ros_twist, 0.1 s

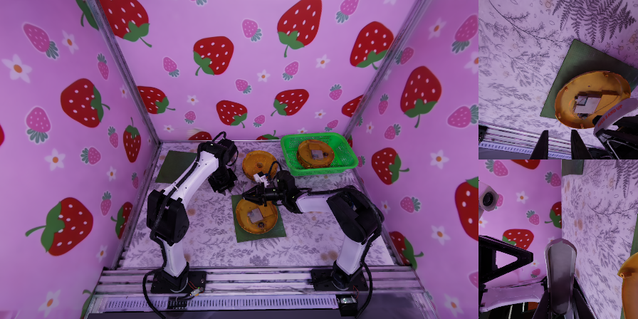R 297 47 131, 4 98 -21, -1 -21 -98, 19. L 300 126 168, -4 -14 -99, 48 -87 10, 20. Camera -118 77 874, 64 -1 -77, -1 -100 0

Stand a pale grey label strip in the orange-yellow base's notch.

right_twist: {linear: {x: 0.000, y: 0.000, z: 0.000}, angular: {x: -0.02, y: -0.16, z: 0.04}}
right_gripper: {position: 0.012}
left_twist: {linear: {x: 0.000, y: 0.000, z: 0.000}, angular: {x: 0.00, y: 0.00, z: 0.00}}
left_gripper: {position: 0.020}
